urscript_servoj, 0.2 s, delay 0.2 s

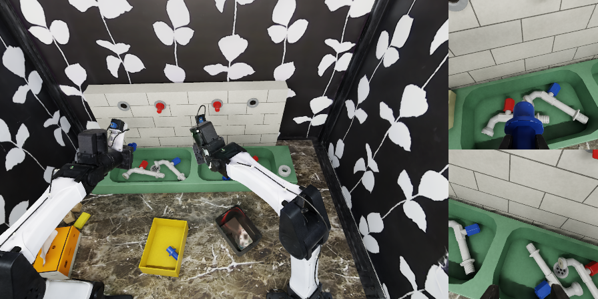R joints 41 106 96 -29 22 8, 443 -22 256, 79 16 -59, 28 -95 12, 44. L joints -9 77 66 -21 1 5, 415 241 272, 83 -13 -54, -19 -98 -6, 18. Camera -143 -71 889, 67 -1 -74, -1 -100 0
servoj([0.7125, 1.8466, 1.6676, -0.5093, 0.3869, 0.1443]) # right
rq_move(137) # right
servoj([-0.1539, 1.3499, 1.1497, -0.3614, 0.0089, 0.0849]) # left
rq_move(207) # left

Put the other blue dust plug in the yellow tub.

servoj([0.6301, 1.8972, 1.6826, -0.2556, 0.4236, 0.1136]) # right
rq_move(136) # right
servoj([-0.2910, 1.2318, 1.0657, -0.5586, -0.0665, 0.0613]) # left
rq_move(255) # left
